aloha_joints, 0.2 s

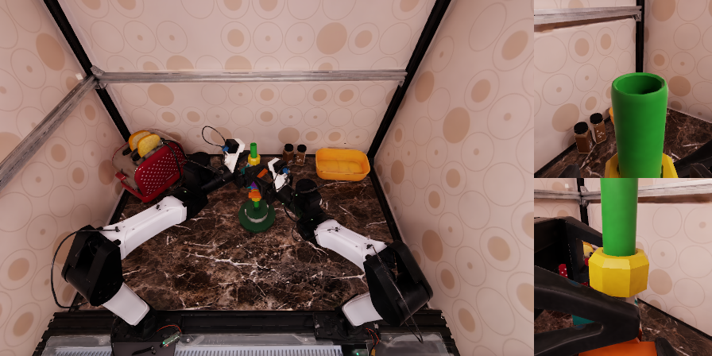R joints 35 83 46 38 -14 0, 378 -43 289, 73 69 3, 69 -73 -1, 45. L joints -33 93 69 21 21 3, 404 -19 326, 60 -80 -3, -80 -60 -2, 68. Camera -131 -52 878, 64 -1 -77, -1 -100 1
[-0.575, 1.632, 1.213, 0.375, 0.359, 0.045, 0.77, 0.612, 1.446, 0.811, 0.670, -0.241, 0.003, 0.51]

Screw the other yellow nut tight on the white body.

[-0.585, 1.612, 1.199, 0.397, 0.356, 0.037, 0.77, 0.616, 1.429, 0.800, 0.657, -0.228, -0.011, 0.39]
